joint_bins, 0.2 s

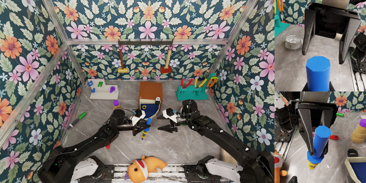R joints 25 67 43 -14 -60 -34, 205 -56 216, 0 94 -33, 100 0 -1, 58. L joints -36 67 30 22 45 1, 202 11 208, 14 -97 -20, -97 -17 16, 20. Camera -119 66 889, 64 1 -77, 0 -100 -1

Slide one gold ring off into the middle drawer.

128 127 126 131 128 130 157 133 135 128 160 137 112 0
